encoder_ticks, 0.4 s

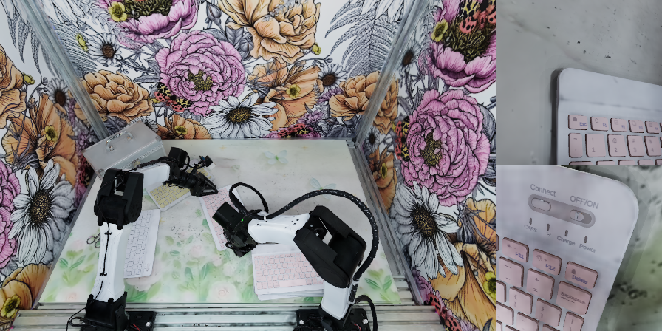R joints 52 102 58 -27 5 107, 243 -25 20, 28 18 -94, -78 -53 -33, 40. L joints -12 138 97 -28 54 35, 462 67 22, 2 -83 -55, -86 -30 41, 40. Camera -147 -66 877, 65 0 -76, -1 -100 0
2636,3214,2708,1744,2108,3266,40,1914,3617,3157,1724,2663,2447,40

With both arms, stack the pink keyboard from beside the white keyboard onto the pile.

2636,3214,2708,1743,2108,3266,40,1894,3575,3082,1758,2653,2421,40
